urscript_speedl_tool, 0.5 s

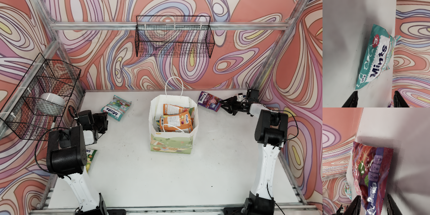R 374 847 729, -66 48 58, 37 88 -31, 30. L -305 808 596, 16 50 85, 8 -86 50, 43. Camera 880, 0 77 64, 100 0 0

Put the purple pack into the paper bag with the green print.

speedl(in_tool([-0.001, -0.020, 0.028, 0.00, 0.00, 0.01]), a=5) # right
rq_move(207) # right
speedl(in_tool([0.000, 0.002, 0.000, -0.01, 0.00, 0.00]), a=5) # left
rq_move(136) # left
